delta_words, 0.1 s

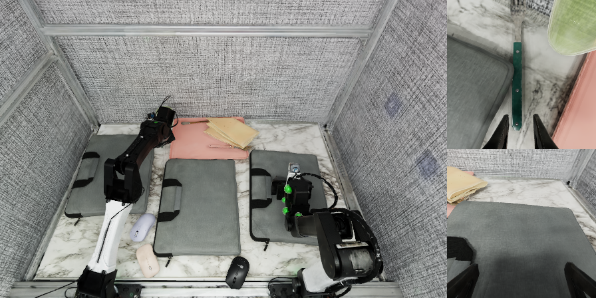R 257 808 500, 12 40 91, 99 -7 -11, 92. L -288 850 736, -28 82 50, 87 -1 50, 25. Camera 887, 0 78 63, 100 0 0

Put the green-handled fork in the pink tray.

R right 0 L down 2 away 1 tipaway 0 open 1
